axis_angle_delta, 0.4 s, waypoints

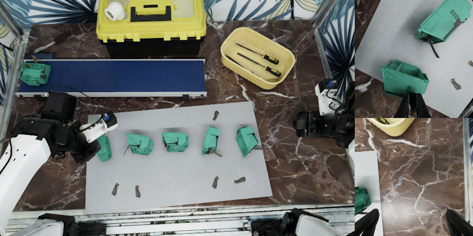R 283 -376 148, 43 -1 -90, -1 -100 1, 92. L 237 234 101, 16 -25 -95, -82 -57 1, 13. Camera -4 6 871, 39 -1 -92, -2 -100 0

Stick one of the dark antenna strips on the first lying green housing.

right position: -0.1 0.0 -0.1; rotation: -0.07 -0.96 0.27 0.4; gripper: 9.2
left position: -0.3 0.0 -1.2; rotation: 0.11 0.94 -0.33 0.3; gripper: 0.9
